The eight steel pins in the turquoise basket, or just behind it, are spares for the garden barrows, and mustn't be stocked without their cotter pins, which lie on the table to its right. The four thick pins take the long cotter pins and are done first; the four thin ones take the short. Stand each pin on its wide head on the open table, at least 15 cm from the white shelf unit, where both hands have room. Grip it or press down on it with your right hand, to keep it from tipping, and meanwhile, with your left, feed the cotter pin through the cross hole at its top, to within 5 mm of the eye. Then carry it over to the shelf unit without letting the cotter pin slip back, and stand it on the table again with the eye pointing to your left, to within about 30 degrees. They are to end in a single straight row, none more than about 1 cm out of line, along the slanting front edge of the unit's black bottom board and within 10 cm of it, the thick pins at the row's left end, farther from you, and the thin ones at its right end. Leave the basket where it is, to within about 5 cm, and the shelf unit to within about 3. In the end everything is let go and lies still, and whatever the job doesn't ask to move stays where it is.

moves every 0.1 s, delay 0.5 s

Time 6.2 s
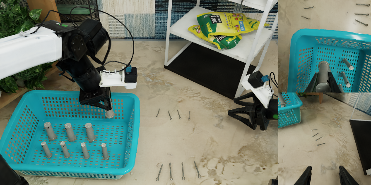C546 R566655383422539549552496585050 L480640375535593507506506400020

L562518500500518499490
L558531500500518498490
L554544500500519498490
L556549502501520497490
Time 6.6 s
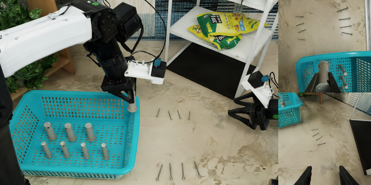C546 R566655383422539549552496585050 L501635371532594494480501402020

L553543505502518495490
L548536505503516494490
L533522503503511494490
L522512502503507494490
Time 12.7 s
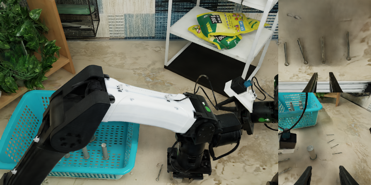C546 R551656377413537532533497594050 L528674337498600495600502494023

R495498499504496504500 L496498508505498501500
R495498499502497503500 L497498507503498500500
R495499498500498503500 L499496505
R495499497499498503500 L501495503
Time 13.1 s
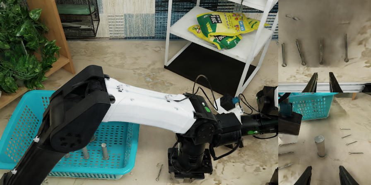C546 R547670374408535517518499598050 L529674338499600497600501497023

R496499498499499503500 L501495502
R497500499 L501495501
L501495501
L501495500
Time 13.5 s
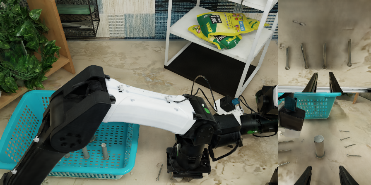C546 R547669375407534517516494599050 L528675340497600500600503498023

L501495500
L501496500
L501498500
hold
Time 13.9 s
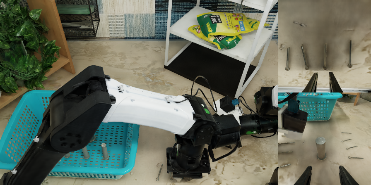C546 R546669374406532515515495599050 L528675340497600500600503498023

hold
hold
hold
hold
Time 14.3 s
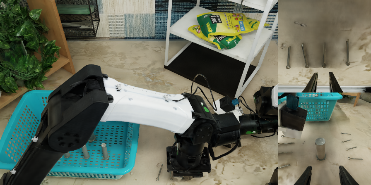C546 R545669374406531516515494599050 L528674340498600501600502498023

hold
hold
hold
hold
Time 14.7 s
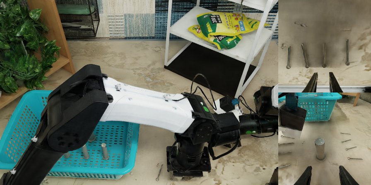C546 R545669375406531516515495599050 L528674340498600501600502498023

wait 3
L500503501
L500506501
L500506501
L500509501
L499511501
L498513500
L497515499
L497515498
L497515499
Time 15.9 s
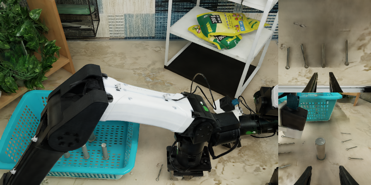C546 R545669374406531516515495599050 L528674340499600501600501499023

L497514499
L496514498500500503500
L495514498500500504500
L495514498499500504500
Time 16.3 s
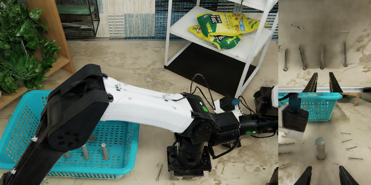C546 R545669374406531516515495599050 L529674341500600501600500499023

L495513499500500503500
L496510499
L498504500
hold
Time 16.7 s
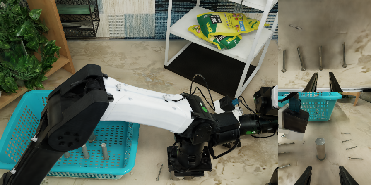C546 R545669374406531516515495599050 L529675341501600501600499499023

hold
L501499501500500500478
L501497500500500500478
L500496500500500500492
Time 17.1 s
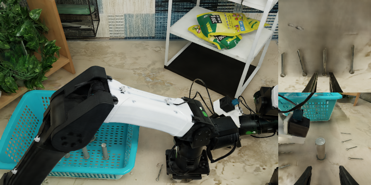C546 R545669374406531516515495599050 L528678340498600500600502499023

L500494499500500501495
L500494499500500501495
L500494500500500501495
L500490500
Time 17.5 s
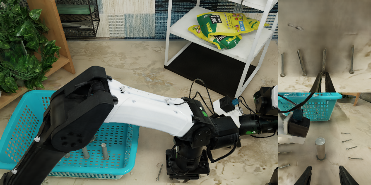C546 R545669374406531516515495599050 L528678340499600500600501499007

L501486500
L501480500
L502474500
L501473500
L501473500
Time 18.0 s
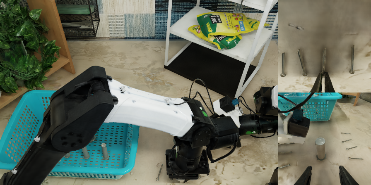C546 R545669374406531516515495599050 L528678340498600500600502499007

L500478499
L499481499
L500482500
L502483500
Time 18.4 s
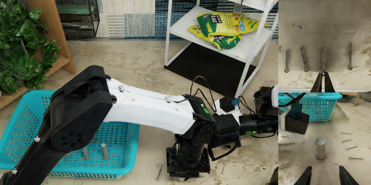C546 R545669374406531516515495599050 L528675340497600500600503499007

R497501499500499500500 L505481503502498492495
R495502499500498500500 L508479506503497486495
R488505498500495500500 L515476512506494471495
R483508498500494500500 L523473518507491458495
